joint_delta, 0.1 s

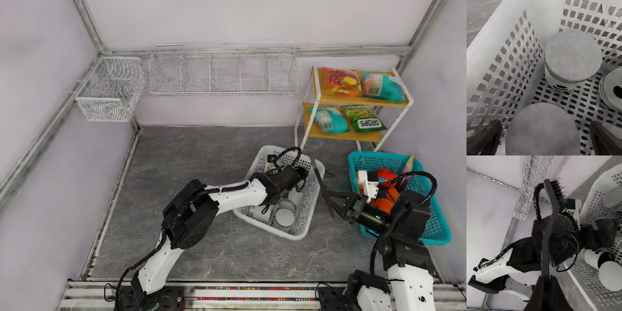R joints -17 32 29 -17 -68 49, 213 -209 267, 61 78 -12, 23 -32 -92, 8. L joints -56 126 96 -30 -34 -42, 373 -77 77, 68 -5 -73, -8 -100 -1, 89. Camera -120 39 852, 63 2 -78, 1 -100 -2

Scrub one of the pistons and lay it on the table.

R500500500500500500492 L501500483508513499499
